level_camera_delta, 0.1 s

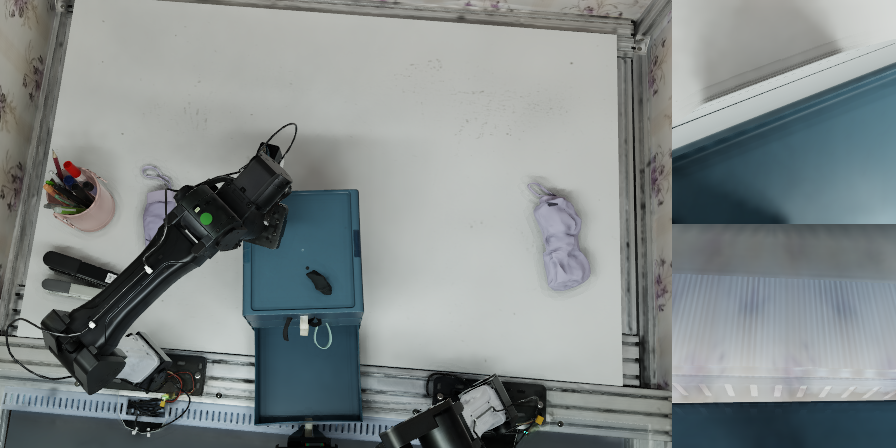R -46 1412 8, -1 81 59, -100 -1 0, 13. L -107 1219 331, 24 94 24, 94 -16 -31, 4. Camera 1455, 0 97 26, 100 0 0

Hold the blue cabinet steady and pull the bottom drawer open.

R501506496499498497487 L502520501495500505499
